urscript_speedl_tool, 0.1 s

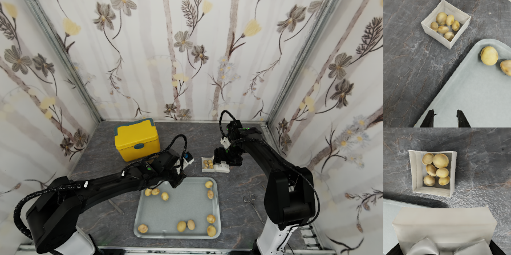R 150 682 402, -28 96 8, 96 28 3, 72. L -35 702 354, 50 79 36, 59 0 -81, 23. Camera 803, 1 73 68, 100 -1 0

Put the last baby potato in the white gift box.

speedl(in_tool([-0.021, -0.063, 0.007, -0.09, 0.06, -0.04]), a=5) # right
rq_move(69) # right
speedl(in_tool([-0.046, 0.004, -0.052, -0.04, 0.04, 0.02]), a=5) # left
rq_move(194) # left
